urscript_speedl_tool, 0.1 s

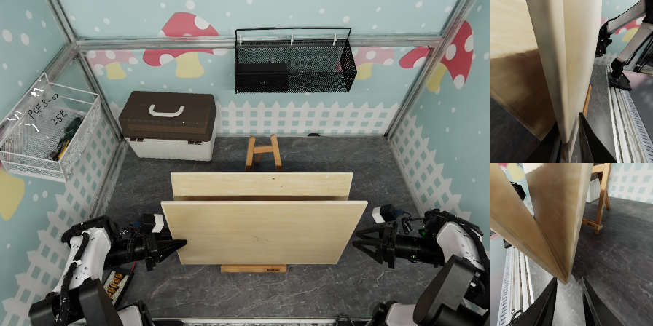R 310 715 326, -82 42 38, 51 26 82, 35. L -160 680 310, 93 19 33, 34 -6 -94, 21. Camera 880, 0 77 64, 100 0 0

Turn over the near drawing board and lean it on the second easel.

speedl(in_tool([-0.012, 0.033, 0.040, 0.32, 0.10, 0.24]), a=5) # right
rq_move(156) # right
speedl(in_tool([0.000, 0.000, 0.000, 0.00, 0.00, 0.00]), a=5) # left
rq_move(201) # left
